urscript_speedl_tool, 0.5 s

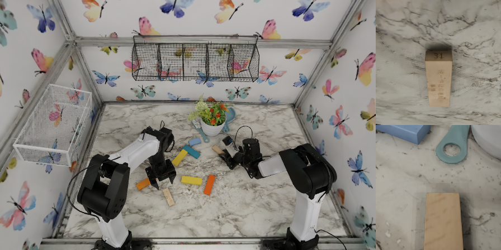R 186 870 508, -58 57 58, 70 -1 71, 24. L -81 794 326, 14 95 -27, 90 0 44, 51. Camera 885, 1 79 62, 100 -2 0

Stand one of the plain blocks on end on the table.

speedl(in_tool([0.035, -0.006, -0.033, 0.01, -0.08, -0.12]), a=5) # right
rq_move(255) # right
speedl(in_tool([0.000, 0.000, 0.000, 0.00, 0.00, 0.00]), a=5) # left
rq_move(111) # left
